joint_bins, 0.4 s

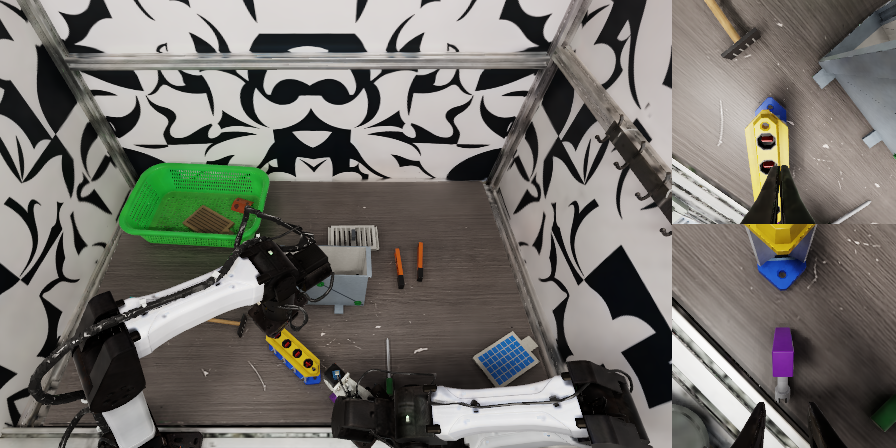R joints 86 59 29 -41 17 37, 63 -104 52, 31 30 -90, 72 -70 1, 27. L joints -53 104 90 -75 -9 -98, 225 53 130, 12 11 -99, 72 -70 1, 0. Camera -108 -57 884, 62 -1 -79, -1 -100 1

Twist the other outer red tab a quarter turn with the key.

125 138 120 146 127 126 79 128 128 128 128 128 128 0
